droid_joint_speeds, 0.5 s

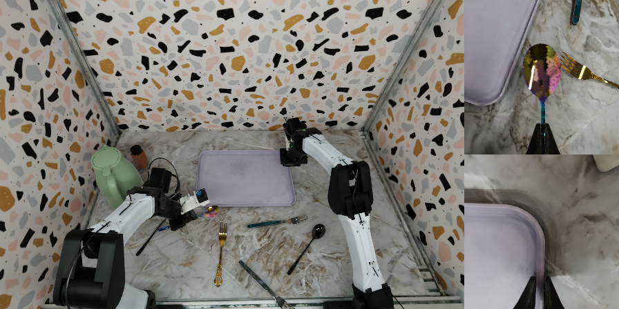R joints 14 144 124 -55 4 14, 538 -184 19, 28 0 -96, -1 -100 -1, 8. L joints -6 86 50 -38 31 60, 280 184 75, 17 -54 -83, -95 -32 2, 4. Camera -111 68 875, 64 -2 -77, -2 -100 0

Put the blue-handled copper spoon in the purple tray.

[0.00, 0.00, -0.01, 0.01, 0.01, -0.01, 1.00, 0.00, 0.00, 0.00, 0.00, 0.00, 0.00, 1.00]
